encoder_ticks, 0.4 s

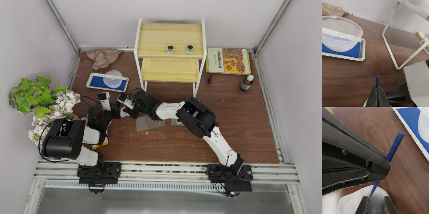R joints 54 136 85 17 -15 -9, 322 212 18, 26 80 -55, 95 -32 -1, 23. L joints -3 86 7 60 17 -15, 328 242 72, 88 -34 -32, -23 -91 33, 2. Camera -146 -8 949, 46 3 -89, 2 -100 -2
2668,3591,3020,2241,1882,1946,23,2019,3032,2129,2729,2247,1883,2

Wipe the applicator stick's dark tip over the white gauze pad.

2680,3597,3021,2254,1887,1950,22,2009,3102,2121,2816,2226,1878,0
